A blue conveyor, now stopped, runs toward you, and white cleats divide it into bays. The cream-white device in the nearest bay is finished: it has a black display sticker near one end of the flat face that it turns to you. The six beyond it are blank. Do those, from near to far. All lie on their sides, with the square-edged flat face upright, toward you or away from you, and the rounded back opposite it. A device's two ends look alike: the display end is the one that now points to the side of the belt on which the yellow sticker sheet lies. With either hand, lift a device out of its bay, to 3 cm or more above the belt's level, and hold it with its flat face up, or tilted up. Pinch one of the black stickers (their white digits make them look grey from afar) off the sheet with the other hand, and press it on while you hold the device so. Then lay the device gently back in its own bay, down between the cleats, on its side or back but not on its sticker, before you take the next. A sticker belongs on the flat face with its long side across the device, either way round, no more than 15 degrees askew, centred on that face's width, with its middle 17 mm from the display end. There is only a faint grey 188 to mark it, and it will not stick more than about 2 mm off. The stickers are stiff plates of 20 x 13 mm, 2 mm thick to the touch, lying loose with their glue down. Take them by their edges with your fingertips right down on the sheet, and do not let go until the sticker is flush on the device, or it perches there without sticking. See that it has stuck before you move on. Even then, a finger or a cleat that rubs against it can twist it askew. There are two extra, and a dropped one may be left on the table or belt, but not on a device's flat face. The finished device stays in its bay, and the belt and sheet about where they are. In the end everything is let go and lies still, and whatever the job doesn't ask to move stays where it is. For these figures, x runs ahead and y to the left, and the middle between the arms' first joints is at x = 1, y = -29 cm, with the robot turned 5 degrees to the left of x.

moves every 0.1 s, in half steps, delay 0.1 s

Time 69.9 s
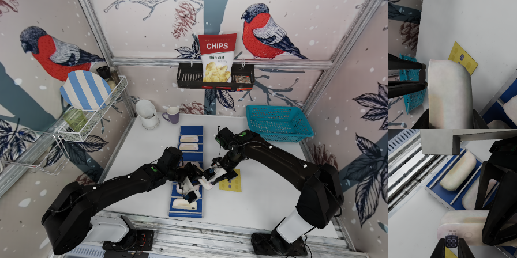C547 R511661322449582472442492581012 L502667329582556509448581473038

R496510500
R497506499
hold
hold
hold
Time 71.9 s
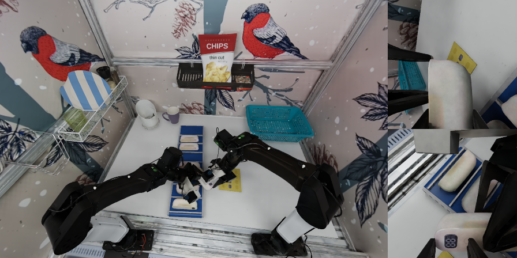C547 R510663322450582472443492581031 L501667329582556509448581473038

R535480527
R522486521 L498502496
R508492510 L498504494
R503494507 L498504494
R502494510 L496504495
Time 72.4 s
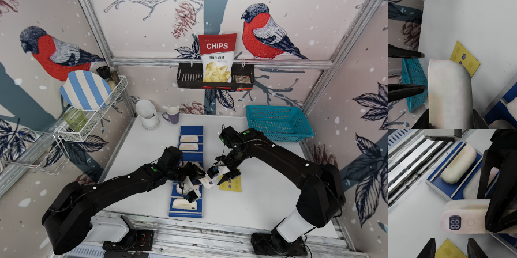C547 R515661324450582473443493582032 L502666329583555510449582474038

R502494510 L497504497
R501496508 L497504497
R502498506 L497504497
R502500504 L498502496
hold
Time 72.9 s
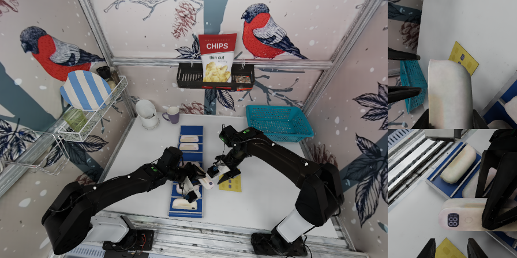C547 R515661325450582472442492581032 L502667329583556509448581473038

hold
hold
hold
R511480506493526494494 L494500517493492503490
R523460514488552487494 L488502533483482507490
R537450526484574483500 L478504563467468515490
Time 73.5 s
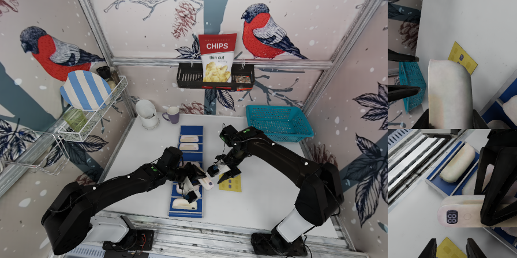C547 R516660326450582473446495584028 L501666329582556509448580471038

R548446532485586478500 L469514588453454523490
R551470540484590476500 L460528598443446530490
R551500546480592473500 L452538595436444533490
R546528550479594474500 L448544588432442534490
R543540554480594473500 L446544585430442535490
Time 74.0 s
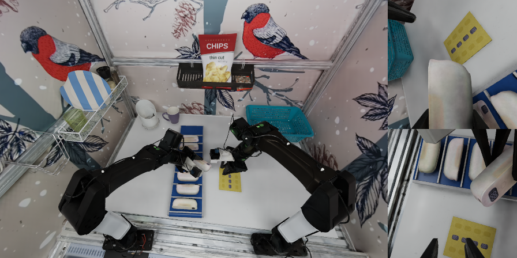C547 R524655332452587488493509599026 L498663349573567516454564439038

R542550554483596474500 L444544579428442536490
R541552559485596474500 L444546575426442537490
R541554563485596474500 L442554569426442537490
R541556568485598474500 L440564564425442537490
R540558566485598474500 L449578527432450534490
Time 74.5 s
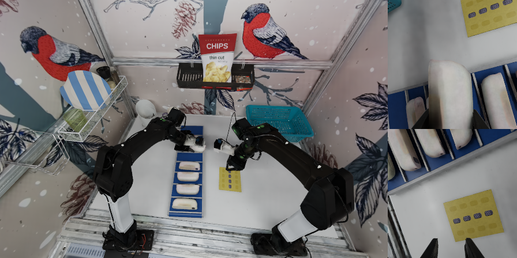C547 R531662340464593500548519586026 L491665371556582512475530408038

R542558565487598473500 L459588495439458529490
R540558561487598473500 L467592468453474523490
R538558560489598474500 L478586472468486517490
R528560553491598473500 L486566482481492512490
R521560546495596472500 L487558484485496511490
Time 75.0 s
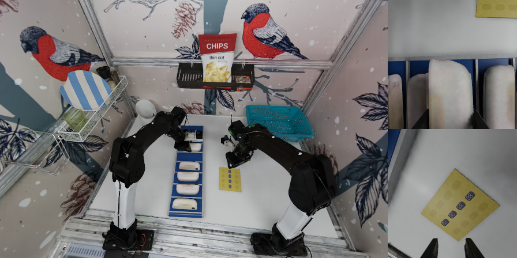C547 R538675348482598500589516543026 L487674375545589501494505400038

R514564535495596472500 L488550487489498509490
R509568527495596472500 L491544489490500508490
R500560522501570480500 L490544487490500508490
R498552520507544486500 L490544487489502509490
R499536520511524491500 L491556489490502506490
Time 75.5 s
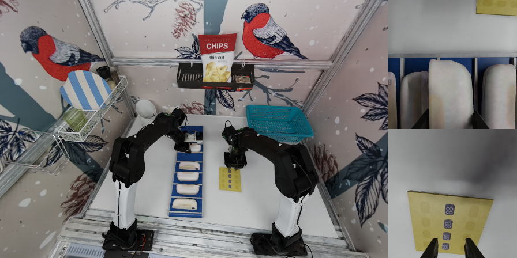C547 R540688351496600495600503493026 L486676374544590500495503400038

R501532513510512494500 L494560491493502505490
R500528506506506493500 L495554493
R502522504506504493500 L499542503
R502516504506502493500 L501528508
R501514502506502493500 L503520507
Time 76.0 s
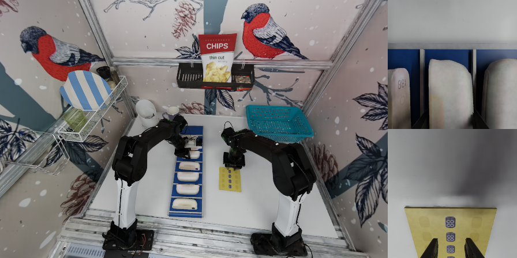C547 R539691353497600498599503485026 L485687372541591496495497400038

R503512501504500494500 L502512504
R502512499504500494500 L501506502
R502510499502500495500 L500504500500502500515
R503506501 L500504500500502500515
R502502504 L499504498500502500511
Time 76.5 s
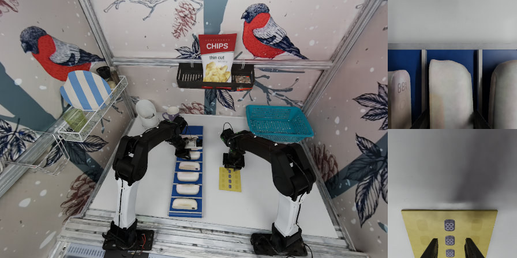C547 R539692353499600499599501485026 L485688373542591497495499400046

L499504498
L498504496
L498504496
L497484497
L498464496
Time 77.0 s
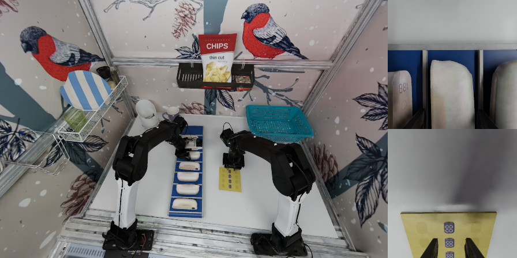C547 R540692353500600500599500485026 L485688373542591498495500400052

L498436496
L501410502
L495416535
L486434562
L482474583
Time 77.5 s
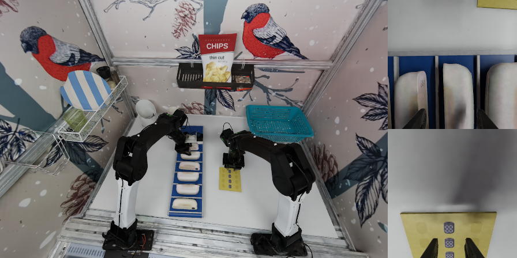C547 R540693353500600499599500485026 L487677377543590499494502400052

L469512584489498505500
L472534542485500506500
L482534503486502503500
L489514474488502503500
L498498479
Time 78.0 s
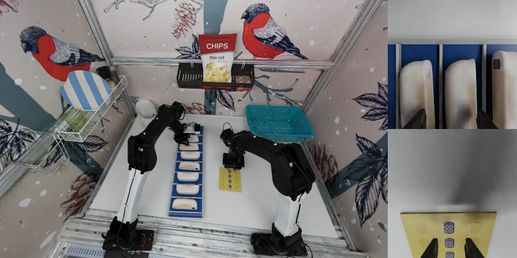C547 R540693353500600499599500485026 L483681392541591498495500400052

L501482491
L502476495
L503474497
L503474497
L503474497
L503474497
L504476498
L504482498
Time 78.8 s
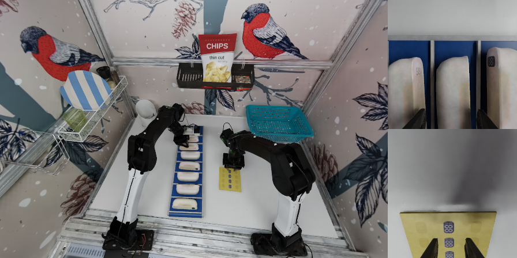C547 R540693353500600499599500485026 L482682391541591496495498400052

L504490498
hold
hold
hold
hold
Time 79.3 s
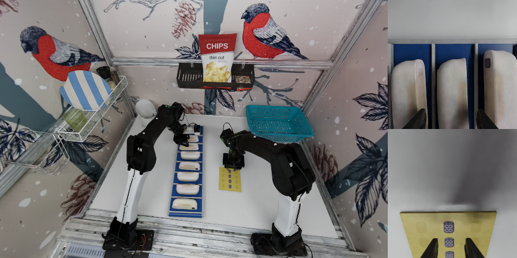C547 R540693353500600499599500485026 L483680390542591497495499400052

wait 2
R496510500 L503508501502496499500
R493520499 L504514500502494499500
R493526499 L504528498500494500500
R493530499 L503532503502494499500
R496524495 L503536507
R496518495 L501536508
R497510497 L502528510
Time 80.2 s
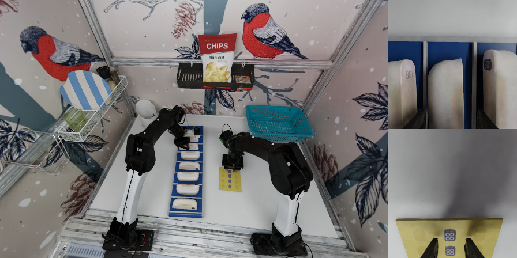C547 R539696353500600499599500485026 L483685389541591496496497400052

R497508497 L501524508
R496508495 L500516506
R496510495 L500508504
R498514494 L500504504
R498516496 L499504503
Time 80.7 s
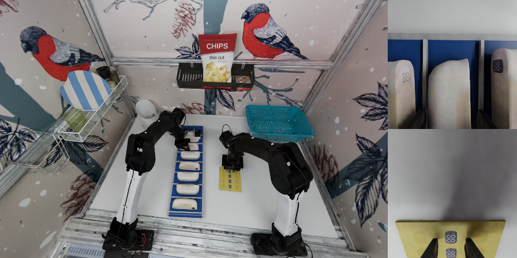C547 R539696353499600499599500485026 L483689390542591497496499400052

R500512500 L498504501
R499508503 L497504499
hold
hold
hold
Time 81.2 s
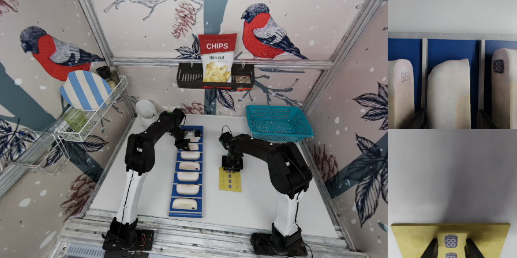C547 R539698353499600499599500485026 L483689389542591498497499400052

hold
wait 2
R501504497
R501506497
R501506497500500500482 L498500501500500500474
R501506497500500500482 L498500501500500500474
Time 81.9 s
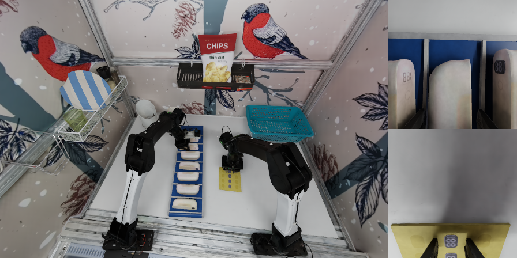C547 R539698353499600499599500485022 L483689390542591498498499400046

R501506497500500500491 L498500501498500501487
R501506497 L500500500498500501489
R501506497 L500500500498500501489
R501506497 L501500502500500500489
R501490497 L499484503
R501474497 L501468502
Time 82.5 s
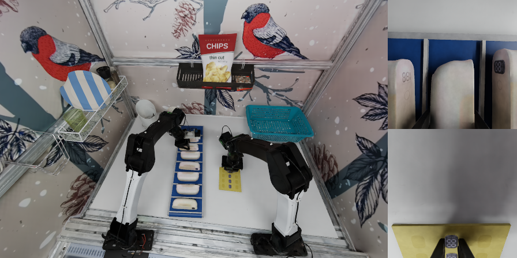C547 R539698353499600499599501485012 L483689389542591498498499400038

R501432497512488497500 L502436504
R501390502524476496500 L501414502
R494352502537464496500 L498428484488496496490
R491330506546458496500 L494468459470492495490
R474336500547456494500 L504504420442486489490
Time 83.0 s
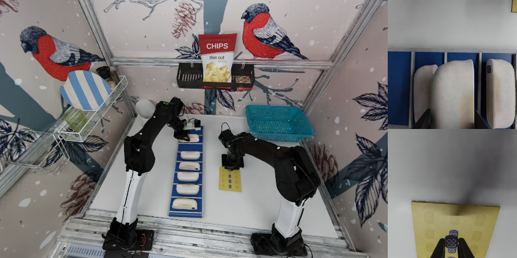C547 R537687352499600508600501495012 L484671392545589504498505400038

R459350495545456493500 L516508401425480481490
R445362488544458491500 L536508397418474475490
R443366487545460493500 L551504397415472472490
R443362487547462494500 L564498396414470468490
R444356490550462495500 L569484398414470468490
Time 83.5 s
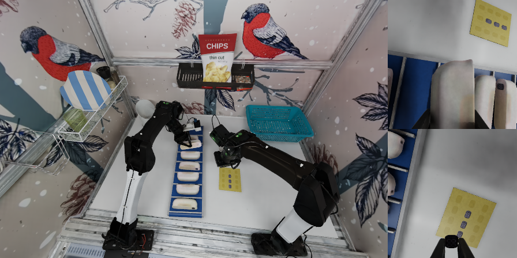C547 R525665348495595530597497524012 L488669377555581478509468406038

R446368500552464494500 L577470397417470465490
R448384510552464494500 L579448403422468463490
R473436528540476497500 L569452420434470466490
R491474547530488501500 L559464443448474467490
R503492550523496504500 L543476472468482474490
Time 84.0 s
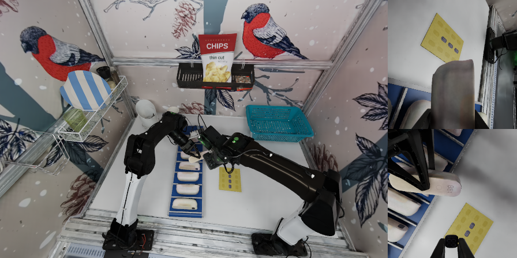C547 R513652346489587547588487545012 L499669358570556455517426435038

R507498545519500503500 L527482491482488482490
R505490539517500504500 L518482501492492486490
R501484534515500505500 L513480499495494487490
R501482530515502505500 L509482496495496489490
R504480524512502504500 L506482493494498490490
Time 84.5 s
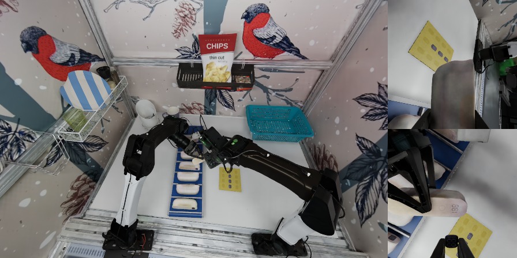C547 R513655350488585551588485546012 L502668356576547455516420443038

R504482520512502502500 L507484495497500493490
R506480519510502503500 L503490497
R506480519510502503500 L501494497
R506480519510502503500 L500496496
R504482516510502503500
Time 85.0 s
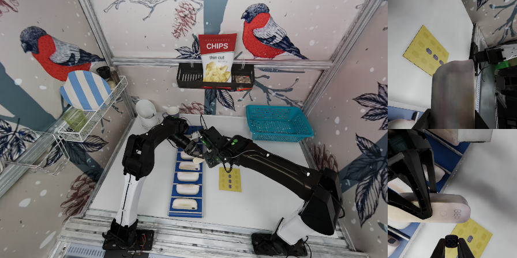C547 R513655351488585552588485546012 L503667356578544455514418445038

R505484511507502501500
R502486506
R503488501
R500490500
R500490500
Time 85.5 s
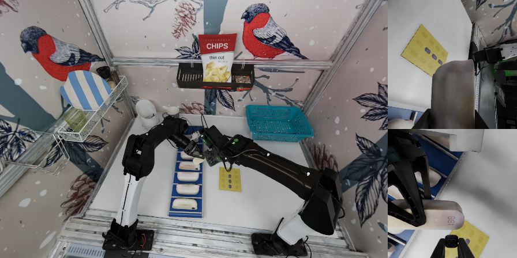C547 R514655353488583554588483545012 L503666355578543454513418445038

R500490500
R500490500
R500490500
R500490500
R500494500
R500496500
hold
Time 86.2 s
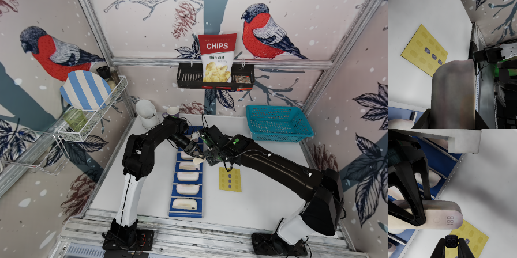C547 R514654353488583555588484544012 L503666355578543454513418445038

hold
R494502502501502502500
R491506506500504504500
R493514509
R493522516
R495522513
R494524507
R492528501
R493528499
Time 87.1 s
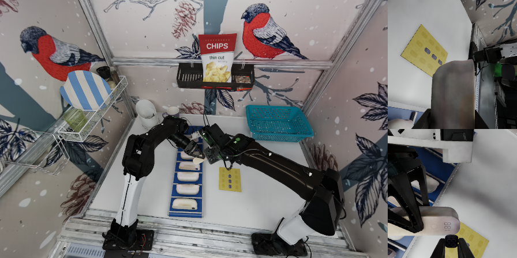C547 R514653355487581557589485542012 L503666355578543454513418444038

R495530498495500498500
R495530498495500498500
R495530498494500496500
R497526497494500496500
R498524501
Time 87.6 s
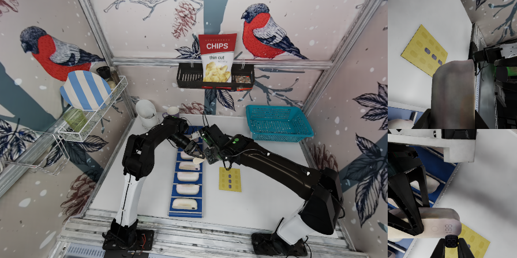C547 R513654355487582556589485542012 L503666355578543454513418444038

R500520504
R499518507
R495518509
R496516510
R496514510
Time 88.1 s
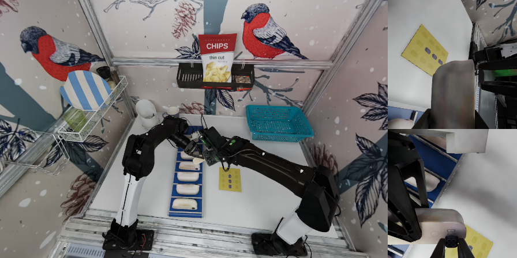C547 R513659356488583555589484542012 L503666355578544454514418444038

R499508507
R500506504
hold
hold
hold
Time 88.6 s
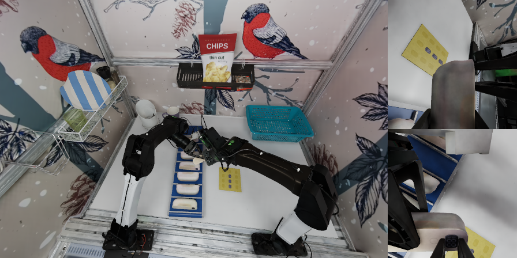C547 R512660357488583555590485542012 L503666355577544455514418444038

hold
R499502503
R499504503
R499504503
R499504503
R499504503500498500512
R499502503500498500512
R498502501500500500508
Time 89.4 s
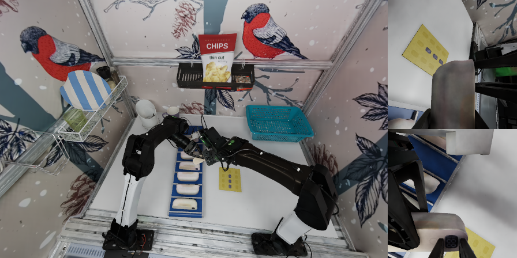C547 R513660357488583555589485543018 L503666355577544455514418444038

hold
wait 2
R500494494500500500510
R502484488500500500510
R510482472500500500506
R520480455
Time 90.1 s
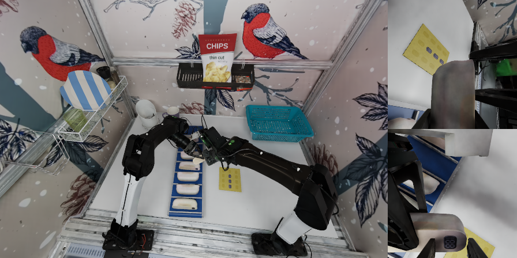C547 R513660357488582555589485543032 L503667355577545455514419444038

R521480457
R517476467
R510470483
R507476486
R507476486
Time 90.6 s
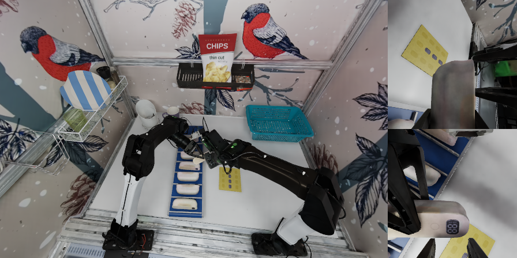C547 R514661353488583554589485544032 L503666355578544455513418444038

R507478486
R508478488
R507484495
R506492498
hold
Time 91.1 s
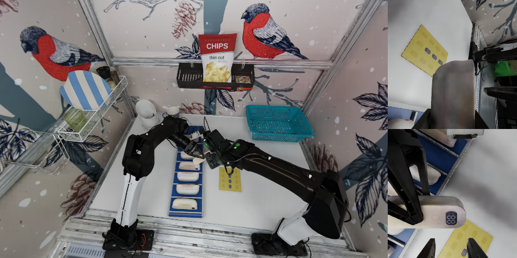C547 R515658352487583555589485543032 L503666355578544455513418444038

hold
hold
hold
R497498503
hold
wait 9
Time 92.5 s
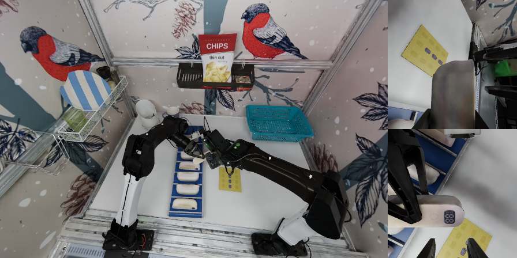C547 R515658351488582555589485542032 L503666355578544455513418444038

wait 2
R502482484489508500494 L487504512510504504490
R507460469481518501494 L475508523520508507490
R524464458473524502500 L452516546541518516490
R548488448468530500500 L430530561555524523490
R567540453460530497500 L415550572562528531490
